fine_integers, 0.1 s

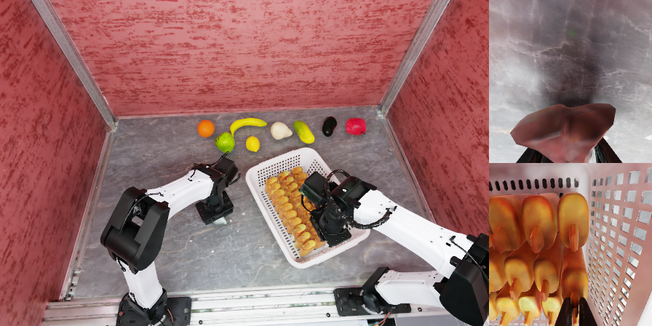R 160 -177 108, -1 1 -100, -93 -36 0, 5. L 266 130 28, 0 0 -100, 43 -90 0, 41. Camera -107 44 890, 56 -1 -83, -5 -100 -2
16024,-17738,10753,-25827,17742,189,500,26628,13035,2818,-30616,-6843,27,4074

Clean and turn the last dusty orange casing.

15839,-18242,9324,-25990,17988,-37,0,26628,13035,2818,-30616,-6843,27,2997
